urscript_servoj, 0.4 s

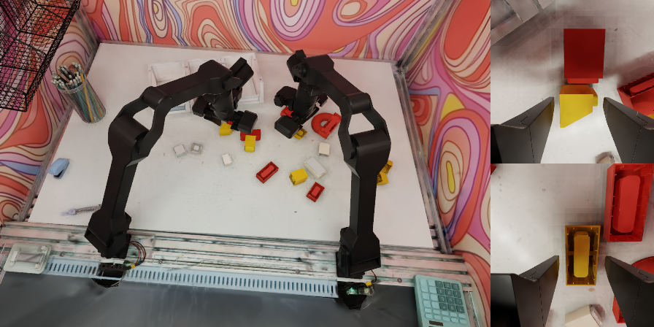R joints 19 125 103 -67 0 -34, 399 -167 42, 0 0 -100, 80 -60 0, 42. L joints -34 127 105 -60 -2 -15, 382 54 37, 12 -4 -99, -32 -95 0, 44. Camera -159 -29 811, 47 2 -88, 8 -100 2
servoj([0.3342, 2.1897, 1.7967, -1.1753, 0.0010, -0.5905]) # right
rq_move(131) # right
servoj([-0.5935, 2.2216, 1.8244, -1.0496, -0.0345, -0.2639]) # left
rq_move(125) # left

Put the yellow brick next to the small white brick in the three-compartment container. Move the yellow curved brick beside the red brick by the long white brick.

servoj([0.3341, 2.2127, 1.7342, -1.0970, -0.0012, -0.5926]) # right
rq_move(255) # right
servoj([-0.5913, 2.2326, 1.7999, -1.0122, -0.0352, -0.2624]) # left
rq_move(255) # left
